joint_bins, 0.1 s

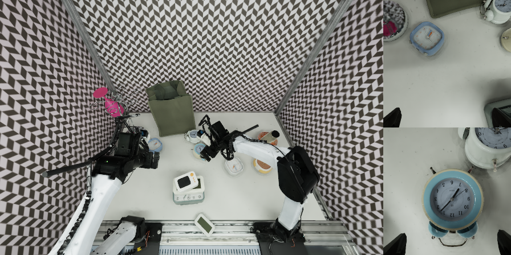R joints 35 110 80 -32 -9 -15, 366 -13 85, 27 38 -88, 79 -61 -2, 91. L joints -9 59 59 -55 1 0, 264 268 210, 55 -8 -83, -15 -99 0, 93. Camera -42 65 794, 63 1 -78, 0 -100 -1

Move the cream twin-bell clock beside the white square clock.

128 129 129 128 128 128 254 128 128 128 128 128 128 255
